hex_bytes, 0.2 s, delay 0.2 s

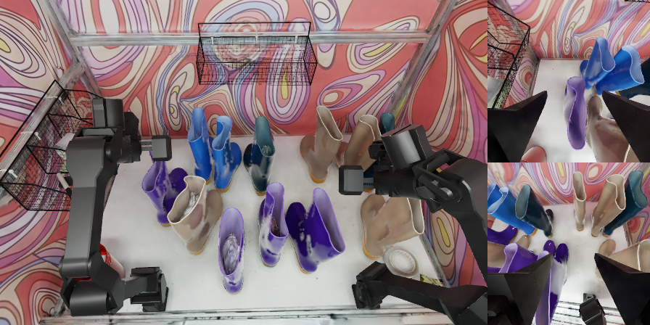R 278 524 386, -15 77 62, 99 14 8, 66. L -274 525 492, -2 71 71, 100 0 4, 86. Camera 874, -1 77 64, 100 1 0

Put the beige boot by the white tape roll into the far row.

83197E80071F80D8AD3B8800800800800800800014
